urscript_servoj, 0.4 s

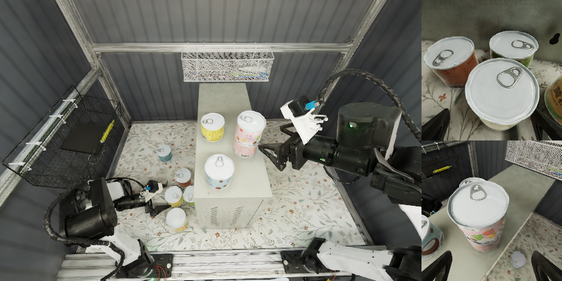R joints 39 70 106 -63 -1 -1, 234 -109 449, 68 59 -44, 66 -75 0, 90. L joints 26 100 39 -41 65 107, 249 256 42, 30 -85 -42, -95 -31 -5, 91. Camera -51 60 794, 63 -1 -77, -2 -100 -1
servoj([0.6821, 1.2159, 1.8556, -1.0908, -0.0163, -0.0197]) # right
rq_move(4) # right
servoj([0.4530, 1.7457, 0.6725, -0.7133, 1.1305, 1.8649]) # left
rq_move(2) # left

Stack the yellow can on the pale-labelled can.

servoj([0.6691, 1.2019, 1.8433, -1.1095, -0.0469, -0.0346]) # right
rq_move(0) # right
servoj([0.3724, 1.7440, 0.6189, -0.5168, 1.1648, 1.7042]) # left
rq_move(0) # left
